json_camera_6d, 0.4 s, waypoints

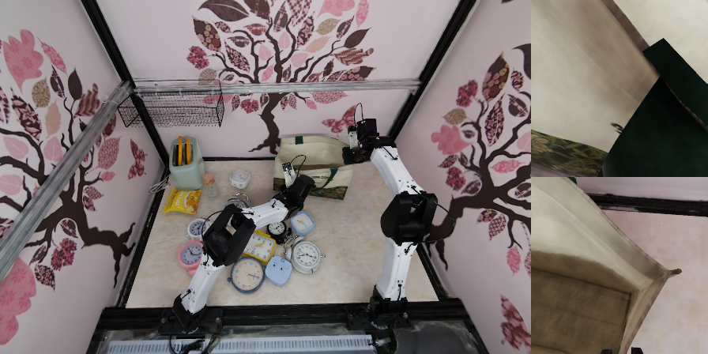R 351 -80 944, 1 8 100, 100 -10 -1, 12. L 122 12 956, 8 -46 89, 94 -26 -22, 8. Camera 891, -1 -64 -77
{"right": {"position": [0.351, -0.080, 0.944], "rotation": [-0.097, -0.992, 0.080, 0.995, -0.097, -0.005], "gripper": 0.012}, "left": {"position": [0.122, 0.012, 0.956], "rotation": [-0.333, -0.851, -0.406, 0.939, -0.263, -0.221], "gripper": 0.008}}

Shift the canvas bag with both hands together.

{"right": {"position": [0.349, -0.106, 0.906], "rotation": [-0.094, -0.991, 0.095, 0.995, -0.091, 0.026], "gripper": 0.000}, "left": {"position": [0.121, -0.020, 0.919], "rotation": [-0.332, -0.850, -0.409, 0.940, -0.264, -0.215], "gripper": 0.000}}
